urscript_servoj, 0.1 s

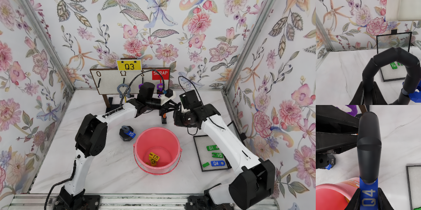R joints 23 81 76 -54 -1 25, 320 -164 221, 47 22 -86, 2 -97 -24, 25. L joints -36 131 107 1 51 21, 411 -158 217, 2 -97 -24, -100 0 -6, 14. Camera -130 -55 880, 64 0 -77, 0 -100 1
servoj([0.3988, 1.4079, 1.3276, -0.9463, -0.0196, 0.4383]) # right
rq_move(187) # right
servoj([-0.6361, 2.2838, 1.8685, 0.0250, 0.8901, 0.3618]) # left
rq_move(217) # left

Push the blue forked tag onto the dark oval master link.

servoj([0.3915, 1.4250, 1.3461, -0.9163, -0.0080, 0.4337]) # right
rq_move(255) # right
servoj([-0.6455, 2.2802, 1.8614, 0.0211, 0.9049, 0.3647]) # left
rq_move(255) # left
